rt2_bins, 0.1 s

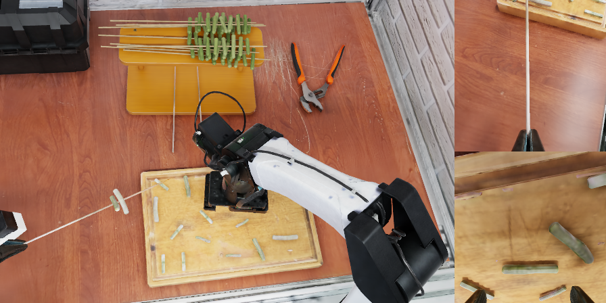R 240 -111 55, -4 0 -100, -7 -100 0, 66. L 158 268 104, 30 -64 -71, -90 -43 0, 1. Camera -4 -5 872, 40 -11 -91, -5 -99 10

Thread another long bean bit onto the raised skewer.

0 128 128 128 128 128 128 64 128 128 128 128 128 128 255
